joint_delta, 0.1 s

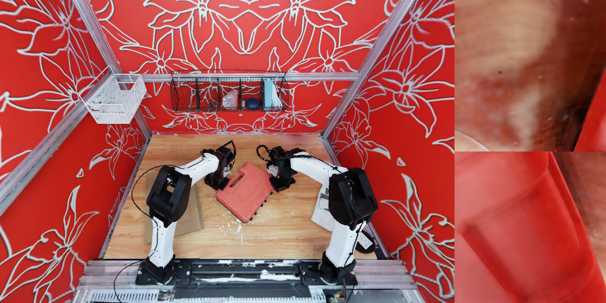R joints 21 113 82 -62 -1 -1, 327 -180 40, -6 -1 -100, 36 -93 -2, 0. L joints -28 119 89 -61 -2 2, 340 118 32, 0 3 -100, -51 -86 -3, 0. Camera -59 63 787, 65 1 -76, 0 -100 -1

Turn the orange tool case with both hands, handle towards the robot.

R497583617488503497500 L460429401535512487500
